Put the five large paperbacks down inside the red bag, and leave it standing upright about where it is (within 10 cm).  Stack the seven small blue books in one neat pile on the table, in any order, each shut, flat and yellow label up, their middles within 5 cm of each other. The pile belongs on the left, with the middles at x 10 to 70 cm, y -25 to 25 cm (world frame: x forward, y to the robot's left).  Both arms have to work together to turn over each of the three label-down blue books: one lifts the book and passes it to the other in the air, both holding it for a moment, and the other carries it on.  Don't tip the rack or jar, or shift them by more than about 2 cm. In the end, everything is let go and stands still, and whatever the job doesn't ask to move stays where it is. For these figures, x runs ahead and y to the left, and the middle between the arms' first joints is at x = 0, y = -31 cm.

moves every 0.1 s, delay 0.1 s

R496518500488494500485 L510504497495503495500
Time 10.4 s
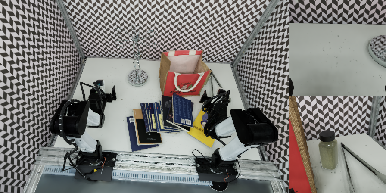C556 R603685380530511595595502469094 L447682395509514599600496491094

R492535500476488499485 L519509494490506490500
R491548494462480505462 L539509484483512483487
R490556490451475510469 L555507476478517477487
R486551481446473521470 L571502469474521472485
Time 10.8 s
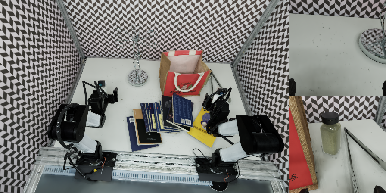C556 R605691380520533592598497480049 L456682391520523595597483483082

R478550471442472529485 L577502465469522469491
R460536454442476538492 L581507462463522471486
R445519441444481543500 L581511460458521473491
R433508433447486542500 L580508459456519476487
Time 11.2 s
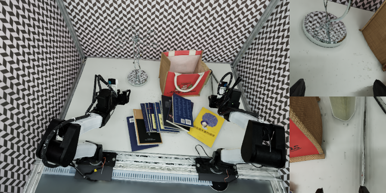C556 R601696375490572568598517497035 L482679383551535578581451469065

R431502429449490539500 L579503458455518478491
R442500441459493530500 L578501457454516482486
R455497456469495522500 L577500457453515485491
R473497474482497514500 L574498458453514489487
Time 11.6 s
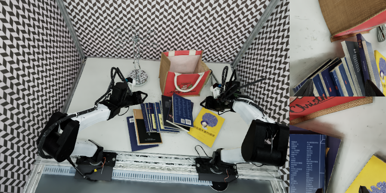C556 R584694360462585536590543494035 L509677373573548548563426478048

R485496487491498508500 L572496460454513492491
R492497494496499505500 L560494467462511495494
R494497498498499503500 L549494473470509497500
R494496499498499503500 L527496483482506498500
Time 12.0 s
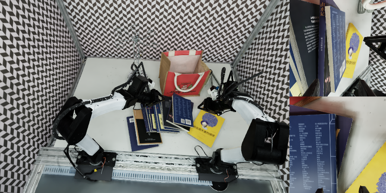C556 R582694357458586530588546492035 L531675365582554520555417499038

R494496499498499503500 L514496491490503499500
R495496499498499503500 L505498495495502500500
R495497499499499503500 L503498496496501500500
R495497500 L504498497497502500500
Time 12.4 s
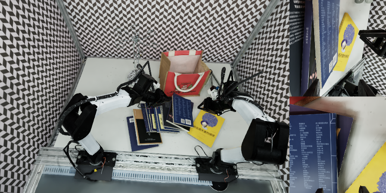C556 R582693357457585530588547492035 L534675364582555515555417503038

R496499499 L503499496497502500500
R497499499 L503498496
L503498497
L503498497
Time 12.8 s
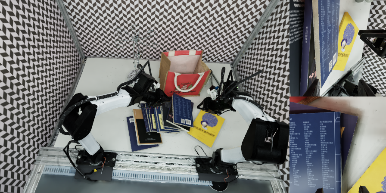C556 R581693357455585529587549492035 L534675363582555514555417503038

L502499498
L501500498
hold
hold
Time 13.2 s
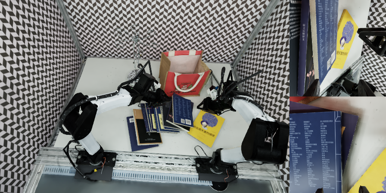C556 R581693356455585529587549492035 L535675363583555512555417504038

hold
R501507502501501499500 L501506502502498499500
R501514503502501498500 L502512504503497499500
R498524503502502498500 L506523504503497499500
R496532501 L508533505503497500500
R494533499500502498500 L509538504502498501500
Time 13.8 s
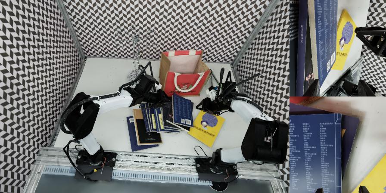C556 R579697357455584529587549492035 L537679363583554512554416504038

R494530501500503498500 L509537504
R492523501501503497500 L507527503502498500500
R491519501500503497500 L505519503502498500500
R492512502500502497500 L502509503502499499500
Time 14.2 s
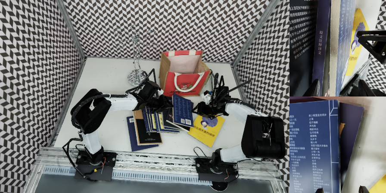C556 R574704356454584528586550492035 L540689362582556511556417505038

R493509502500502498500 L501504503
R497506501 L499503502
R499504500500501499500 L498503502501499501500
R502505499 L498504502
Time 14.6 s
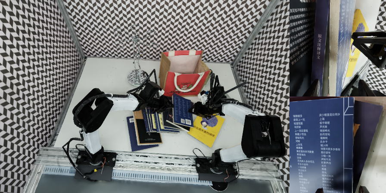C556 R571704357453584528586550492034 L541689362583555511555416504038

R503505499 L498504501
R503505499 L498504501
R503505499 L498504502
R503505499 L498504501
R503505499 L498503502
R503506498 L498503501
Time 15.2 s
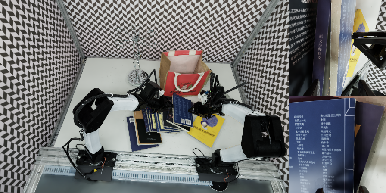C556 R571704357454584529586550492034 L541690363583555512555417504038

R503505498 L498502500
R502503499 L498502500
L498502500
L499502499
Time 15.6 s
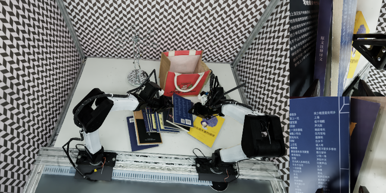C556 R572705356455584529587549492034 L541690363582556512556417504038

hold
hold
hold
hold
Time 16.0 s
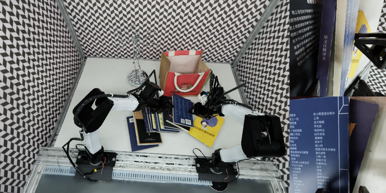C556 R572705356455585529587549492034 L540690363582556512556417504038

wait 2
R499500500 L500500501
R496499501500501500500 L500501500
R494497502501502500500 L500502500
R488490507503502500500 L500503500
R484484512505501500500 L500502500
R480480512505501500500
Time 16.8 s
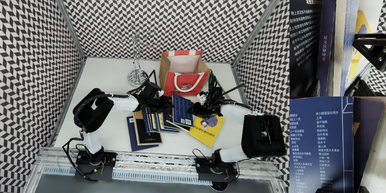C556 R569705357456585529587549490034 L540691363582556512556417504038

R476478512505502501500
R469477511504501502500
R466477510504500503500
R467482507502500503500 L500499501499500498500
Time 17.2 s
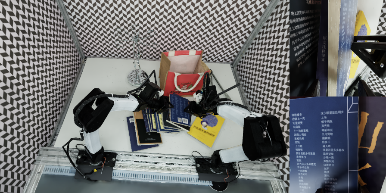C556 R562703358458586529588547490034 L540691363582556512556417504038

R470487504501499503500 L500497502499500497500
R477492501500499503500 L502494503500500494480
R479494499499497503500 L505489502501501490480
R481495498499496504500 L507485502502502486472
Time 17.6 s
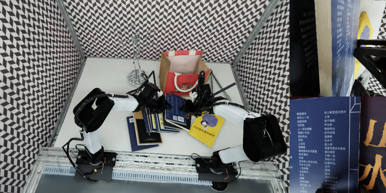C556 R558701358460586530588545488035 L538694363582556513556417506019

R482496497499495504500 L510479502503503482482
R486490493500493505500 L509477501503502483485
R489485490500490506500 L507478500502501486488
R499480483499489505500 L504478499501501488490
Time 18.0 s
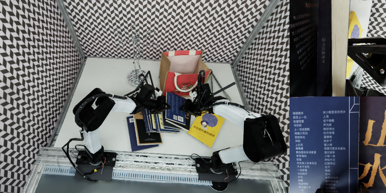C556 R559701358461587531589545488035 L539690363589544513544410502010

R509475477498488506500 L501477499500501489492
R527466481500492505500 L497470499498499491492
R544461490503496504500 L494462497497498492492
R544456498507506503500 L489443494498494492492
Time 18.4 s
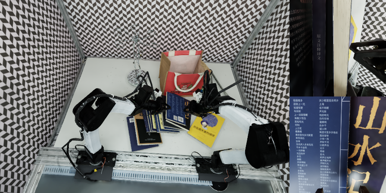C556 R567694354457586528587547490035 L538689362590542513541409505009

R537454502510514503500 L486427491500491492492
R512436501519521508507 L483414487503485491492
R494418504526527513507 L479411484505481490492
R484404503533531522508 L478412479505479488492
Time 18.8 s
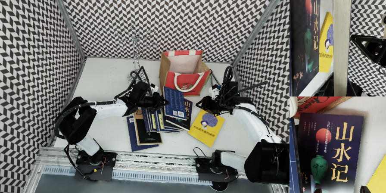C556 R575677355461577551582554482041 L533667358591535524534406506009

R481402503535532530500 L477410482506478485492
R480412501533532541500 L476418504507476480492
R478416500533530548500 L476427523508474475492
R465435494526524555500 L474450546507474473492
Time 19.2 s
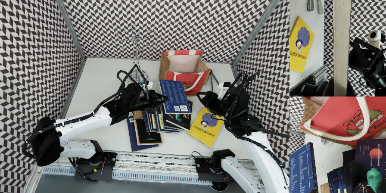C556 R563652353457540581557582489045 L527645353589519542519402503009

R455448490520518559500 L471464559507474472492
R453463492513511553500 L474476555506478476492
R457469496509507547500 L482480542506484481492
R474470509507507533500 L492475521506492485492
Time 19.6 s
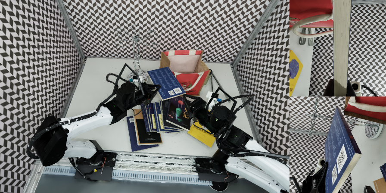C556 R541648347447513584517598496045 L519648370577509563507400506009

R483472514506504522500 L497472507506497488492
R495473512506504514500 L498469502506499489492
R499478507505503509500 L497472501505499491492
R503478503505503507500 L497474501505499492492
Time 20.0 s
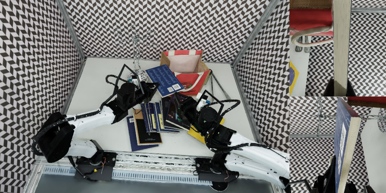C556 R534648350448508585506600495045 L519647372577505564503400504009

R504480502504503506500 L497476501505499492492
R504481501504502505500 L497476501505499492492
R504482501504502505500 L497476501504499492492
R503482501504502504500 L497479500504499493492
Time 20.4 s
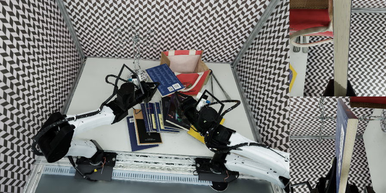C556 R535647351448507585505600495045 L519645372577502564500400503009

R503482501504501504500 L497482500503499495492
R503483501504501504500 L498486500503499496492
R502485500503501503500 L498489500
R501490500502501502500 L499493500
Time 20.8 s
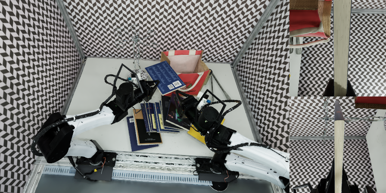C556 R535644351449503586502600497045 L519642372576497565496400501009

R501495500 L499496500
hold
hold
R499502500
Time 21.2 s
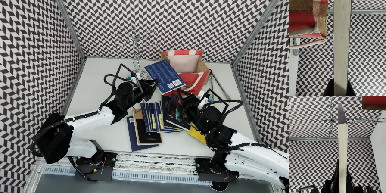C556 R536642351450502586501600498045 L518641372576496565495400500009

R499502500
R499502500
R499502500
R500502500
R500502500
R500502500
R500502500
R500502500
R500502500
R499502500
R500502500
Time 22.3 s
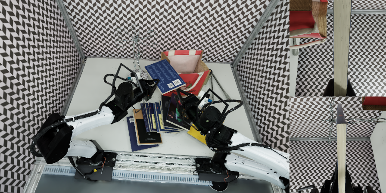C556 R536642351450502587501600499045 L519641372576496565495400500009

hold
hold
hold
hold
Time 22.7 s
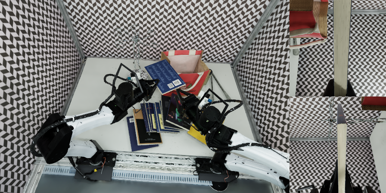C556 R536642351450502587501600498045 L519641372576497565496400500009

hold
R498499502501500501500 L501500500
R497497504 L500501500
R495495511502502502500
R494492517503503503500
R492490521503504504492
R492487522504504505492
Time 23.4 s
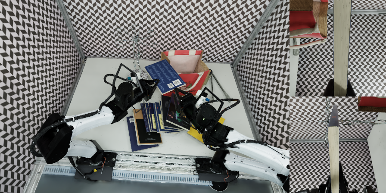C556 R533646356452505588504600496042 L519641372576497565496400500009

R493486517504503505473
R495486513504502505477
R498489507502501503474
R500495504501501502485 L502500498
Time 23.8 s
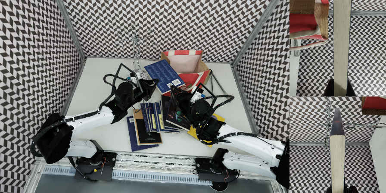C556 R530643360454502589501600498009 L518641372575497566496400500009

R500498502500500501492 L502500498
R500499502500500501492 L502500498
R500499502500500501492
R500499502
R501499502
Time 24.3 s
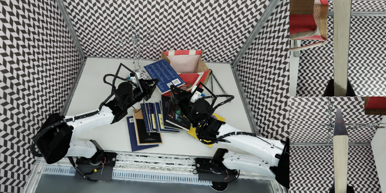C556 R530643360453502588501600498009 L518641373575497566496400500009

hold
L501501499499501500514
L501501499499501501512
L499501494499502501536
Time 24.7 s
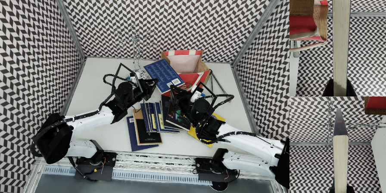C556 R530644361453503588501600498009 L518640372575496566495400499021

R500496499 L496503491498503502526
R498501497503499496492 L485507482497503503514
R497505495505497492492 L475516475495502505500
R495508493511496479492 L460524468494503506500
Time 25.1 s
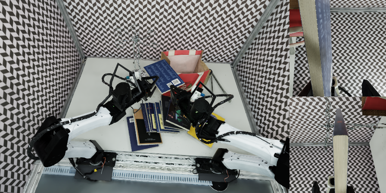C556 R530644361453503588503600499009 L515638367577493563493400497046

R493510491517495467492 L449529467493502506500
R490512489527494451492 L439537475493501506500
R488509487536491440492 L438549481491501507500
R485508484542489432492 L439558491489499508500
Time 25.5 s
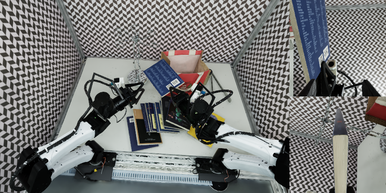C556 R530649360452505587541590517009 L494636358576487564490401491046

R484506483547488430492 L442560495488499507500
R483503484551487430492 L452552500489497505500
R483501485553487431492 L462544503489497503500
R478493492556489434492 L480536504488499502500
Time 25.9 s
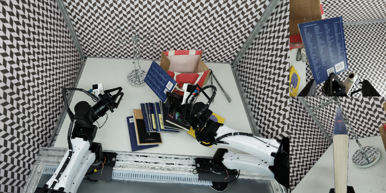C556 R530654358446507584581530550009 L473645359568489572495401489046

R474485498559489437492 L490529505489499500500
R467487505560489438492 L496523504490499500500
R462485509562489439492 L497522505490498499500
R459482513563488442492 L499514508493497500500
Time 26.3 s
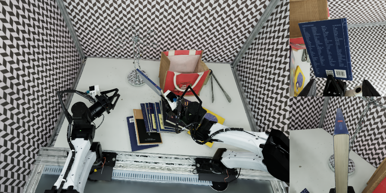C556 R523658362438507578565449556009 L471647360568490572496401491046

R460482515564488444492 L500507512496496500500
R463483515559489450492 L505505518497495500500
R466485514554490456492 L509502523498494500500
R474485510541493470492 L511506524497494500500
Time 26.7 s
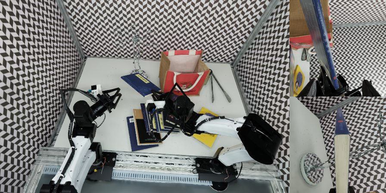C556 R512658370431505573516404522009 L475648362570491571495400492046

R482484508530495481492 L509510524496494500500
R490483503519496493492 L503514517494494501500
R494481501511497500492 L498514511494495501500
R496480499507498504492 L495511507495495501500
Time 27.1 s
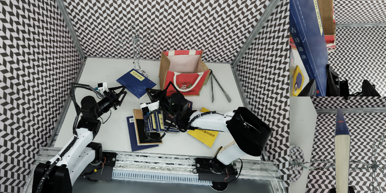C556 R508658372430505571497400504009 L479651367570494571495400496046

R496481498506498505492 L495509506496496501500
R496482498505498505492 L495510506495496501500
R496482498505498505492 L495511505495496501500
R496483498505498505492 L496512505494496501500
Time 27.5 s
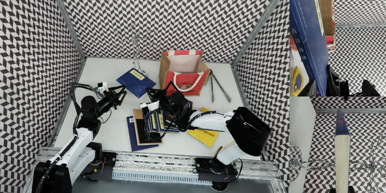C556 R508657372430504571498400503009 L479650367570493571495400495046

R496484498505498504492 L496512505494496501500
R497488498503498503492 L496512505494496501500
R498494498 L497511504495497501500
R499499498 L498508502496499501500
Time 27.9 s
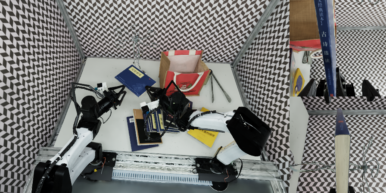C556 R507653372428498570501400499009 L478652368567495574495400498046

L499505501
L500503500
hold
hold
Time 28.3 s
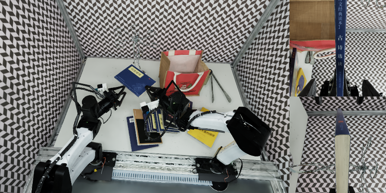C556 R507653372428498570501400498009 L477654368567498574496400501046

L501498500
hold
L500498500
L500497499
L500497499
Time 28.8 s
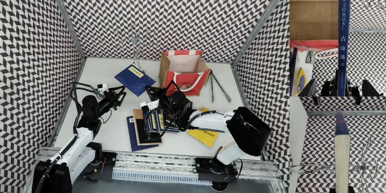C556 R507653372428498570501400498009 L477654368567498574496400501046

L501497499
L500497499
R501501500 L500493502503499499500
L500490506504498498500
L504490512504497498500
L508491518503497497500
L511494520502498498489
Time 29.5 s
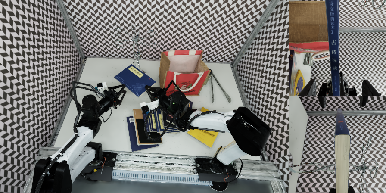C556 R507653372428498570501400499009 L479652370567495574495400498046

L512497521500499498489
L510499515500499498471
L508496509501500498477
L505497504501500499476
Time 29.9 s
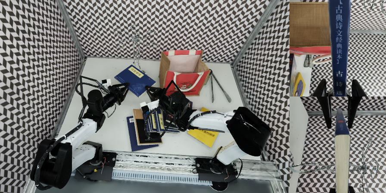C556 R507653372428498570501400499009 L482654376568497573496400500014

L502498503500500499487
L501499502500499499492
L501499502500499499492
R500501500500500500522 L501499502500499499492
R500501500500500500522 L501499502
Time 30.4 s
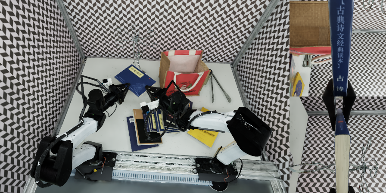C556 R507653372428498570501400499013 L483653376568497573495400500009

R507506494497501500533 L501499502
R514514489494502498517 L500496501
R527524479489503497508 L493503501499496501492
R536532473486503496500 L486511502497493502492
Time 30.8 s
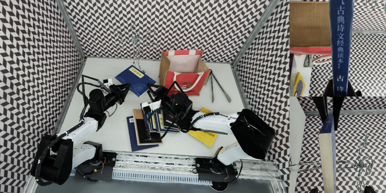C556 R511652369429497570504400500046 L483655377568498574496400502009

R544545471474506497500 L470523509494486504492
R548554473463508499500 L457535516491480506492
R546554480451511504500 L438546523488472507492
R544554486443514508500 L428550525486467508492
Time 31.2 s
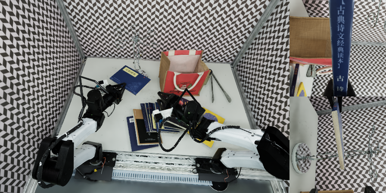C556 R525657359431509572511403522046 L472660381554504584497400506009

R543557489437517512500 L421543528488465508492
R542558488434519514500 L419533530491464508492
R541553487433522518494 L419534528490465508492
R539550485433525520494 L420532527490466508492
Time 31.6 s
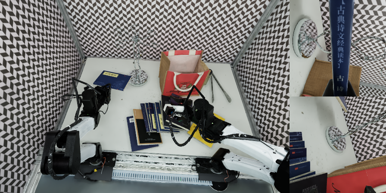C556 R540668357441537572535431564043 L447674390519521596498402522009

R538550484433528522495 L426526526493469507492
R536549482433531524500 L433523525494473506492
R536545483434534526500 L453524518496481504492
R535541483436537528500 L468525512498488502492
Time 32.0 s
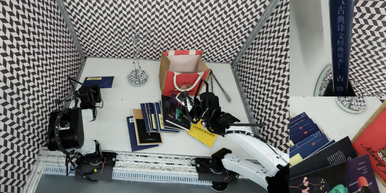C556 R554679355451562561570486570039 L426686397490533594495406533009

R535536484438540529500 L485523505501495501492
R534532484440542530500 L494520503503499500492
R535531487443544530500 L498518500504500500492
R536530489445545529500 L499522496502501500492
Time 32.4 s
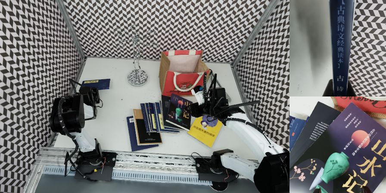C556 R566687354455577545589537525039 L423695399486535593494406534009

R533527492454538523495 L500522494500501499514
R529523495463531518495 L500520494499500499509
R518515495477518511500 L500509494500501500521
R510511496486509506500 L500506493500501500512
